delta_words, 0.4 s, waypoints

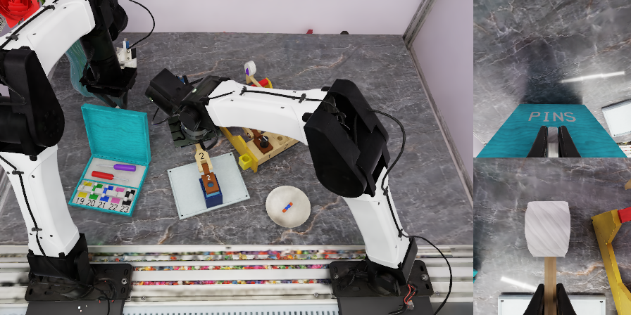R -93 636 442, -14 90 42, 95 0 32, 10. L -264 588 489, 0 99 -11, 98 -2 -18, 10. Camera 709, 1 86 51, 100 -1 0

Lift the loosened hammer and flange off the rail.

R left 1 tipleft 1 close 10 L left 3 up 2 near 3 tipleft 1 open 21
